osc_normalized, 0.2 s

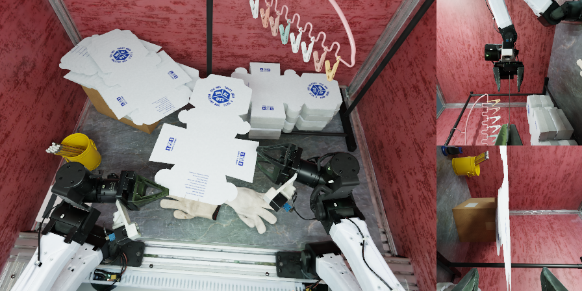R 216 -116 290, 33 94 0, 1 0 100, 54. L 108 111 287, 5 -100 0, 1 0 -100, 2. Camera -88 -23 853, 50 2 -86, 6 -100 1

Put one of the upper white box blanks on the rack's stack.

[0.009, 0.037, -0.005, -0.001, 0.005, 0.006, -0.09, 0.000, 0.000, 0.000, 0.000, 0.000, 0.000, 1.00]
